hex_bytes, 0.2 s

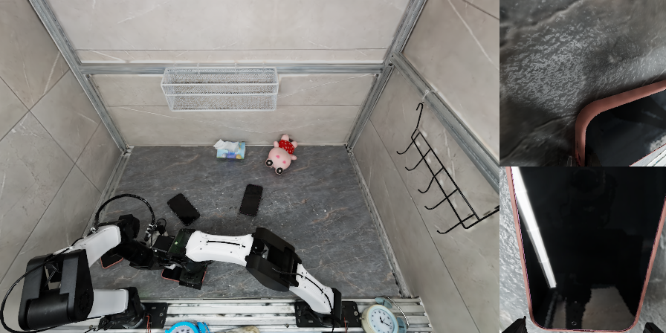R -170 855 237, 1 100 0, 19 0 98, 72. L -309 869 263, 48 87 -10, 85 -49 -16, 13. Camera 888, 0 77 64, 100 0 0

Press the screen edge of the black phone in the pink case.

7FF8037F58008008003407FF7F37FB800800800DBB
